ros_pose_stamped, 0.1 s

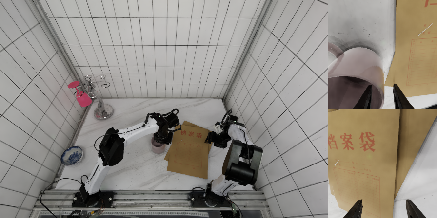R 288 -350 81, 18 31 -93, -18 -92 -34, 60. L 293 -68 81, 5 -11 -99, -25 -96 10, 32. Camera -126 -59 899, 64 0 -77, 0 -100 0
right_pose: {position: {x: 0.2880, y: -0.3505, z: 0.0811}, orientation: {x: -0.977, y: 0.105, z: -0.073, w: 0.168}}
right_gripper: {position: 0.0601}
left_pose: {position: {x: 0.2927, y: -0.0682, z: 0.0811}, orientation: {x: 0.990, y: -0.126, z: 0.030, w: 0.053}}
left_gripper: {position: 0.0321}

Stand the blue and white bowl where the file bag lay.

right_pose: {position: {x: 0.2879, y: -0.3504, z: 0.0810}, orientation: {x: -0.977, y: 0.105, z: -0.072, w: 0.168}}
right_gripper: {position: 0.0602}
left_pose: {position: {x: 0.2931, y: -0.0549, z: 0.1283}, orientation: {x: 0.991, y: -0.115, z: 0.031, w: 0.057}}
left_gripper: {position: 0.0460}
